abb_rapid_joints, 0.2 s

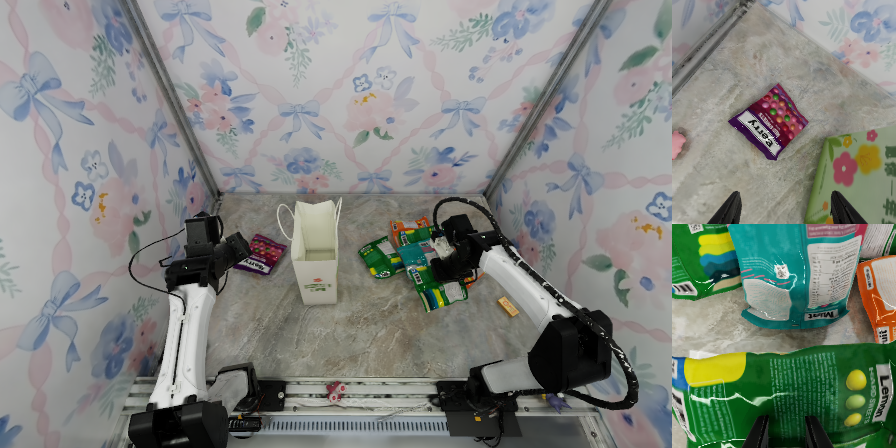R joints 13 84 68 -62 -2 2, 287 -235 131, 19 8 -98, 19 -98 -4, 24. L joints 10 62 65 -48 5 -25, 308 342 243, 70 2 -72, 39 -85 35, 62. Camera -116 78 887, 62 -1 -78, 0 -100 1
T_ROB_R: MoveAbsJ [13.0,83.7,68.4,-62.3,-1.7,2.4], vmax, fine, tool0;
T_ROB_R: g_MoveTo 24.0;
T_ROB_L: MoveAbsJ [9.6,62.4,64.6,-48.0,5.2,-24.7], vmax, fine, tool0;
T_ROB_L: g_MoveTo 62.1;

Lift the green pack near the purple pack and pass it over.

T_ROB_R: MoveAbsJ [14.2,81.0,74.9,-64.3,-5.2,5.3], vmax, fine, tool0;
T_ROB_R: g_MoveTo 21.7;
T_ROB_L: MoveAbsJ [10.9,62.5,72.8,-51.5,8.4,-19.6], vmax, fine, tool0;
T_ROB_L: g_MoveTo 62.3;
